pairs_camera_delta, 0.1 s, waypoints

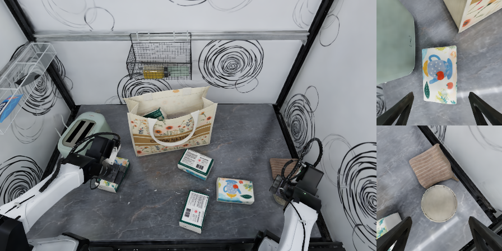R 379 244 796, 31 17 94, 83 44 -35, 92. L -310 177 848, -9 24 97, 95 32 1, 93. Camera 879, 1 -64 -77

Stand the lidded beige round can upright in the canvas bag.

R: position x=+8 y=+5 z=+25 rotation rx=+0.0 ry=+0.6 rz=-0.6 grip=+1 | L: position x=+1 y=+0 z=-1 rotation rx=+0.1 ry=+0.3 rz=+0.6 grip=+1
